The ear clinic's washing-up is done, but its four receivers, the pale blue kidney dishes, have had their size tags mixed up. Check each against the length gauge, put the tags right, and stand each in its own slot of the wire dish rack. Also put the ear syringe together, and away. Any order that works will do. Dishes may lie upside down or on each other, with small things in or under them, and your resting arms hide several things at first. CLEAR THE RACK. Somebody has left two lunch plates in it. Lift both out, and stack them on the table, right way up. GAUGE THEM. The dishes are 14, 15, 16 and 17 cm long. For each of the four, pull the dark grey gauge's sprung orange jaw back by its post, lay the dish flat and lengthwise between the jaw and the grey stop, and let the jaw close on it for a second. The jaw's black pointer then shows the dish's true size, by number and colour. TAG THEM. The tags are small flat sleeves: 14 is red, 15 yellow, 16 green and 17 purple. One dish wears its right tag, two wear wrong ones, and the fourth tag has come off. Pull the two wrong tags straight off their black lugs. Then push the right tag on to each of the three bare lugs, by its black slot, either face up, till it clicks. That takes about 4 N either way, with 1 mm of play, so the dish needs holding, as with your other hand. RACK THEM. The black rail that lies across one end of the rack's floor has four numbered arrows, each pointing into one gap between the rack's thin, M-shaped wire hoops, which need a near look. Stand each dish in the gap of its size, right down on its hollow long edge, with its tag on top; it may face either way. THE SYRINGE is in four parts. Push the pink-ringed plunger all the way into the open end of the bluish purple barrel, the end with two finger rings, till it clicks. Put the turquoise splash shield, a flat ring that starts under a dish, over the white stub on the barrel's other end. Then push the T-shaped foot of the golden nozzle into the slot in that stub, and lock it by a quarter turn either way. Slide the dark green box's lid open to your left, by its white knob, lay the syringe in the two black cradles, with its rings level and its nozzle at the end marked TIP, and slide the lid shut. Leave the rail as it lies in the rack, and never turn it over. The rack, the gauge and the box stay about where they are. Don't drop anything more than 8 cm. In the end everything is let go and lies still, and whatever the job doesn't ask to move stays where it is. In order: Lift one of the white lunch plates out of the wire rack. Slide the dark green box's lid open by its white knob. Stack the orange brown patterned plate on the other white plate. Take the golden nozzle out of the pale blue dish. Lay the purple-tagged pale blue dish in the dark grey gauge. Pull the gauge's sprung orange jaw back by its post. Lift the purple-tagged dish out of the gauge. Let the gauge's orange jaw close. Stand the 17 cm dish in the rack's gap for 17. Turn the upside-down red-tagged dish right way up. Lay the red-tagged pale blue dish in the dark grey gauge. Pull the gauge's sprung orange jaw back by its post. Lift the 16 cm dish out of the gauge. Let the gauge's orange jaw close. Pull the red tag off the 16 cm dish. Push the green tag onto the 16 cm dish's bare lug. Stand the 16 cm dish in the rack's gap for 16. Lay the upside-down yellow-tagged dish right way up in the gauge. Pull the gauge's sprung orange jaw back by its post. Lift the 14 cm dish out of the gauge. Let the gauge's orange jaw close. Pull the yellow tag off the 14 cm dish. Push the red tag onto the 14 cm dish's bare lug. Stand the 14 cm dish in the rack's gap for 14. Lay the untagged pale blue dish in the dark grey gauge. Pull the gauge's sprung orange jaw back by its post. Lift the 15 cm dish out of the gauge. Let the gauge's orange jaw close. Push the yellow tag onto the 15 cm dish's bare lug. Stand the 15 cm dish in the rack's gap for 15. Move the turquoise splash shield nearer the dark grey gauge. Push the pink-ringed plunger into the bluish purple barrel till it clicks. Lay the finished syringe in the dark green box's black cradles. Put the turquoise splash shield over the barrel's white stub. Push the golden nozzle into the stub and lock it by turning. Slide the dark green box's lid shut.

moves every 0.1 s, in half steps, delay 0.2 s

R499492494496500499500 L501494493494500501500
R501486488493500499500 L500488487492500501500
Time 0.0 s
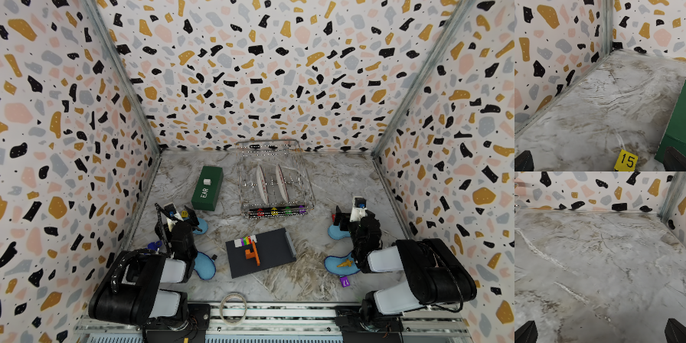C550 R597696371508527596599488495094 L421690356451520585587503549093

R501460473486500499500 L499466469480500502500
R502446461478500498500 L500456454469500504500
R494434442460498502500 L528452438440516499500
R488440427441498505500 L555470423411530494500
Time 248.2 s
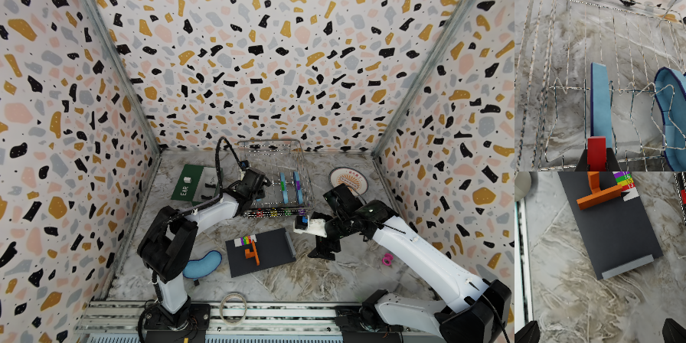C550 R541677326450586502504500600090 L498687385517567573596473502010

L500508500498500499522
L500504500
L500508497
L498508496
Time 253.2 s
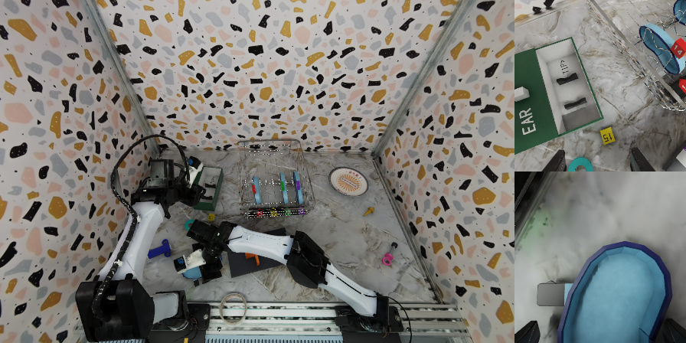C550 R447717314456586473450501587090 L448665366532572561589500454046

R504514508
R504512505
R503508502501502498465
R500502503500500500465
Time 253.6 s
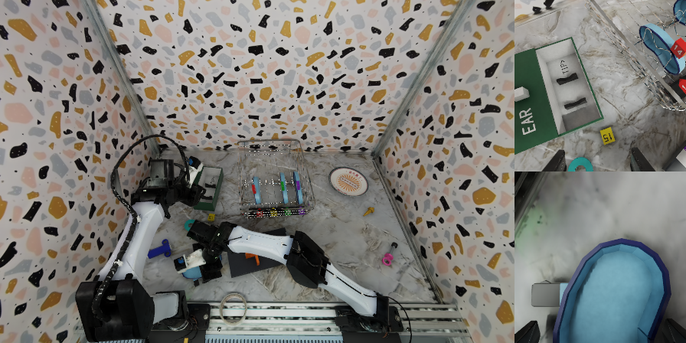C550 R447718315456586475452501587090 L448665366532572561589500454046

R502500501500500500482
R502500501500500500488
R502500501500500500488
R502500501500500500488
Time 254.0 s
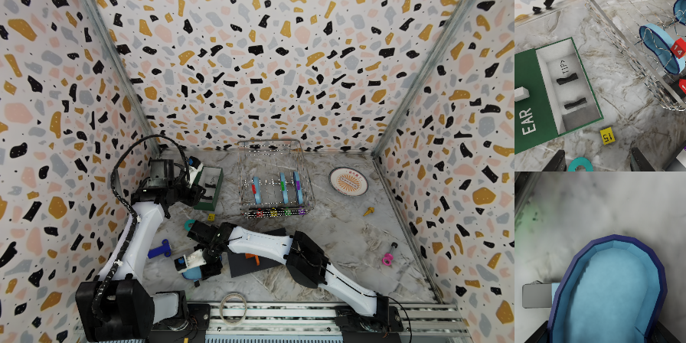C550 R447719315456586475452501588069 L448665366532572561589500454046

R504486501
R507470498500500497490
R530434501498500496490
R552398505498502493490
R592370516500504497490
R618344531502506504490
R638350541506506512490 L510506490501508498500
R635368552510506520490 L522514479504516498500
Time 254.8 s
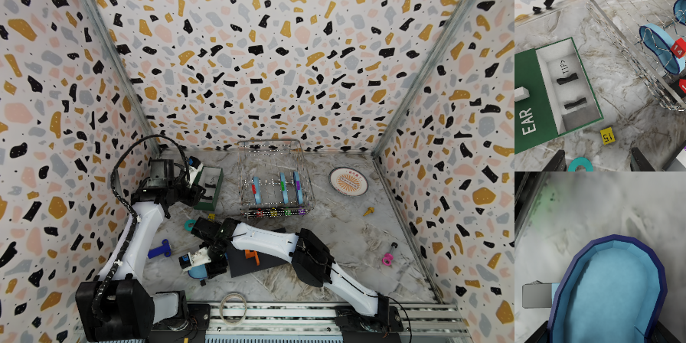C550 R457713316462589474454506589069 L448665366532572561589500454046

R642410545509504517490 L553536445509542495500
R642440539508502516490 L581550419516564489500
R641466536506502515490 L603562393519582485500
R641480536505500516490 L615562384525592481500
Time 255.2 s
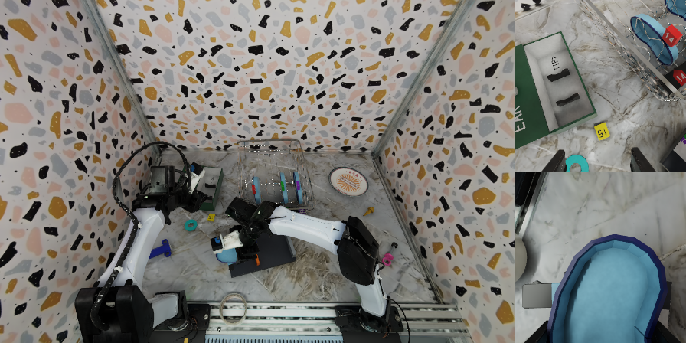C550 R483699324459589479461503592069 L451670360537572559584500446046

R624500536506500518490 L619562380528592476500
R608516533508498519490 L617564378530590475500
R574516519506498515490 L614560383528584474500
R548508510501500511490 L605554391526576472500
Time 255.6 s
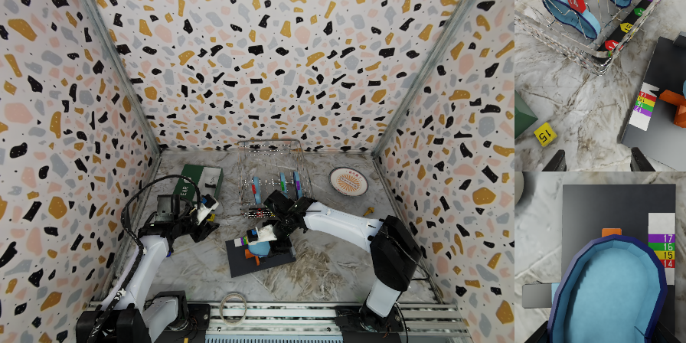C550 R509702331457588482468504595069 L464685342562565544559499419046

R514486505503498512490 L577542418514554478500
R497472500503496512490 L551536438502534484500
R491466498503494512490 L530512468500520490500
R491466498504496511490 L520500480499512492500
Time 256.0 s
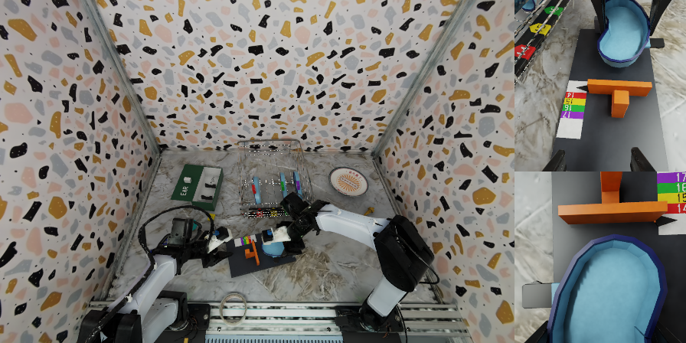C550 R519708333457588483471504596069 L477698325578557525530501405046

R492468497503496510490 L515494487499510492500
R492468497503496510490 L513494487496508492500
R494474495501496508490 L512496484493508492500
R495484496501498506490 L513498483493508492500
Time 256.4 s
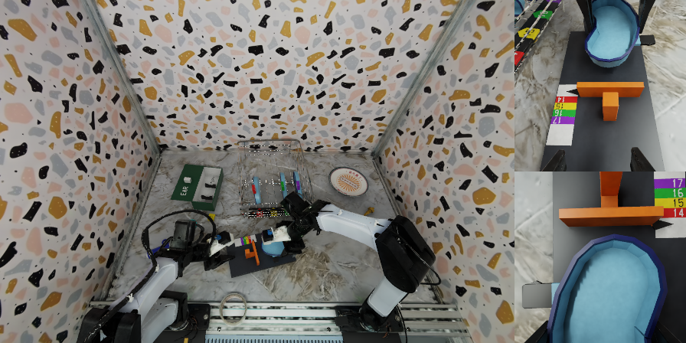C550 R519707333455588484470502595069 L479699324580556524527504404046

R498492499 L511498483493508492500
L507500488494506495500
L503502492495504496500
L501502496
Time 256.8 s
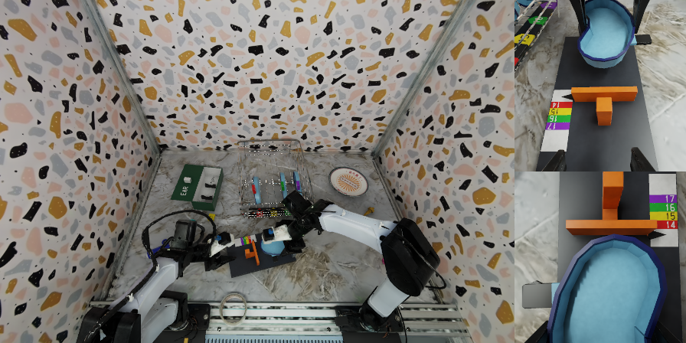C550 R518704333452586484469501595069 L480698323581554522525503403046

hold
hold
hold
hold
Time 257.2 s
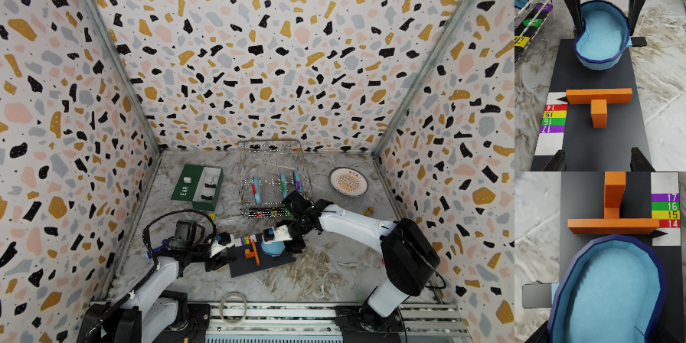C550 R518704332453586483469501595069 L481698322583552519523501403046

hold
hold
hold
hold
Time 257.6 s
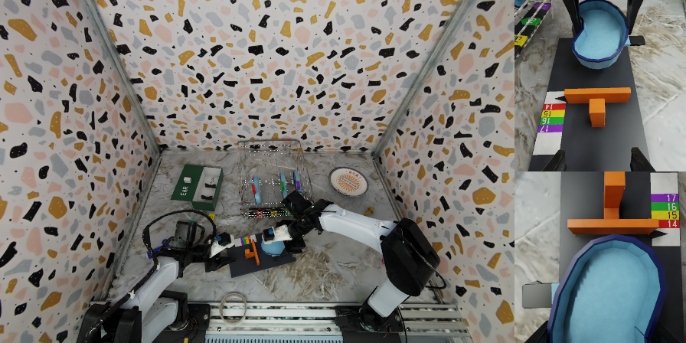C550 R518704332452586483469501595069 L481698322583553519522500403046

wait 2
L515504514503496500500
L530510523506496499500
L552516540510492497500
L561518558514484495500
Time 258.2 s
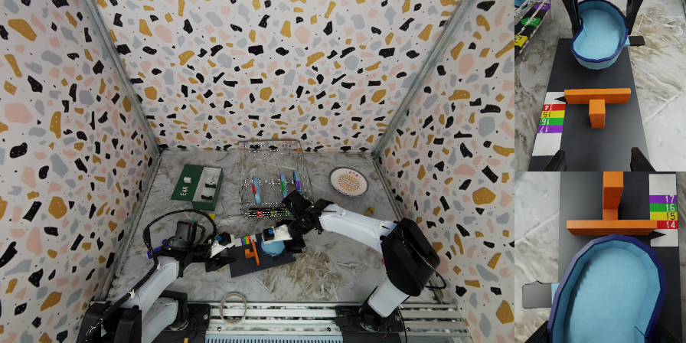C550 R518704333452586483469501595069 L482699322583552518521500402046

L551524545510488500500
L541526529506492502500
L522512524509492502500
L508504522510492500500
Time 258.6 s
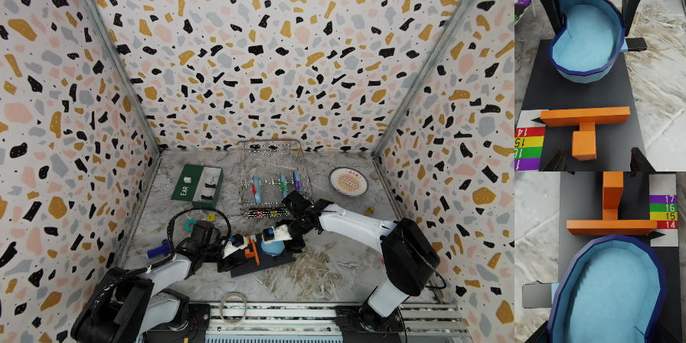C550 R518704333452586483469501595069 L491705323584553514518496402046

L500496523510490500500
L497496520510490500500
L496498518507492501500
L498498516507492501500
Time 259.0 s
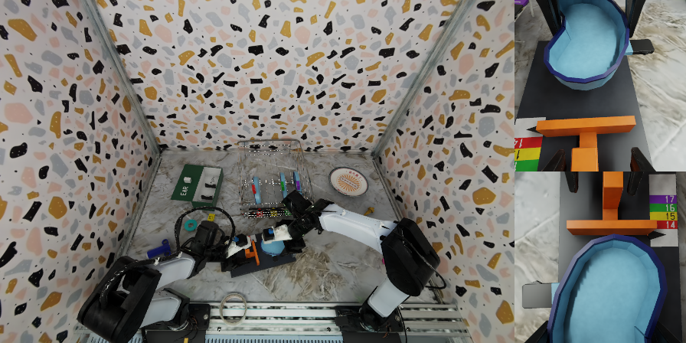C550 R518704333452586483469501595069 L493706323584553514518497402046

L497498513504494501500
L498498509
L499500504502498501462
L499500502502498501462
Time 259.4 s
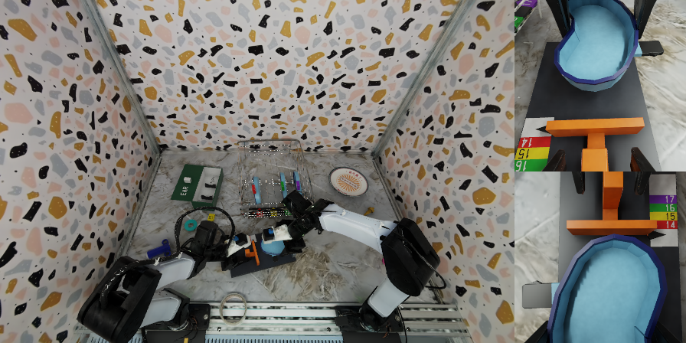C550 R518704333452586483469501595069 L493706325583553518521499402046

L500500500500500500480
L499500502500500500493
L500500500500500500493
L500500500500500500493
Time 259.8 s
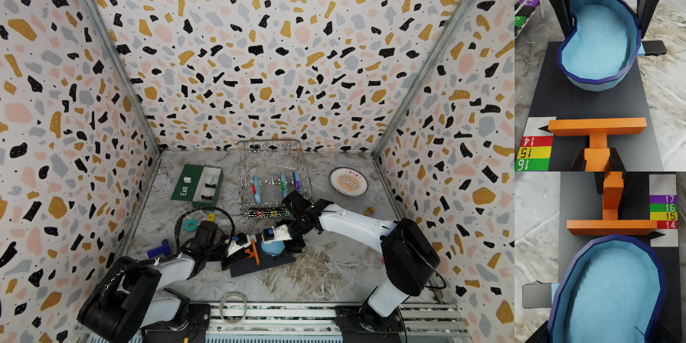C550 R518704333452586483469501595069 L493706325583553518522500402016

R488502499497502500490 L488500493
R477502497 L474502488499502502490
R455506493496508502490 L457504474497506500490
R437512489494510501490 L443506463494510501490
R438520482493506499490 L444504471496506499490
R448526485492504497490 L451500485498502499490
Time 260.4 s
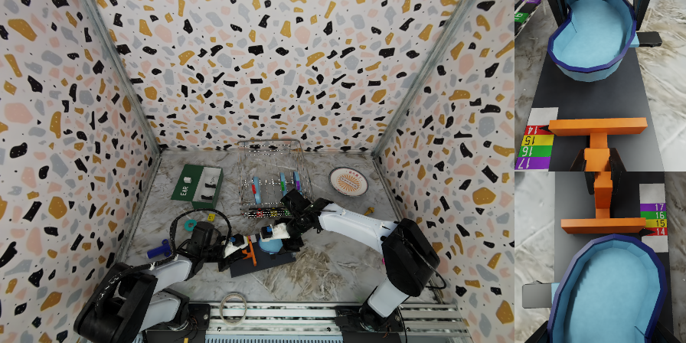C550 R515702333451586485471500596069 L489706324582553519522501402016

R472524494494504495490 L470500489
R485522496495502496490 L485500493
R490532500 L492500497
R490544500498500499490 L495500496
